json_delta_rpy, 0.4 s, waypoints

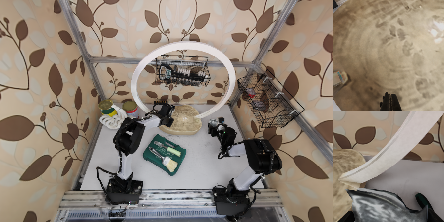R 422 -247 125, 96 16 -23, 18 -98 7, 78. L 438 79 97, 56 -30 -77, -47 -88 0, 0. Camera -176 90 909, 66 1 -75, 7 -100 4

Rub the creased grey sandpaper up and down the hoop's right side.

{"right": {"position": {"x": 59.4, "y": -8.6, "z": 32.2}, "rotation": {"roll": 14.4, "pitch": -7.7, "yaw": -6.8}, "grip": 0.79}, "left": {"position": {"x": -3.6, "y": -4.3, "z": -21.0}, "rotation": {"roll": -0.1, "pitch": 0.2, "yaw": 0.1}}}
